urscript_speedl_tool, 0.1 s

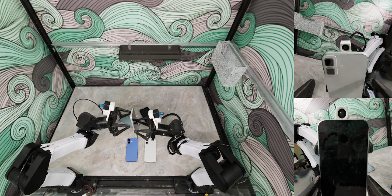R -48 626 348, -99 -14 9, 5 27 96, 71. L -90 587 363, 99 -16 5, 0 -27 -96, 93. Camera 885, 0 76 65, 100 0 0

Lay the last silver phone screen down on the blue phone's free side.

speedl(in_tool([0.000, 0.000, 0.000, 0.00, 0.00, 0.00]), a=5) # right
rq_move(95) # right
speedl(in_tool([-0.007, -0.002, 0.028, -0.04, -0.02, -0.03]), a=5) # left
rq_move(0) # left
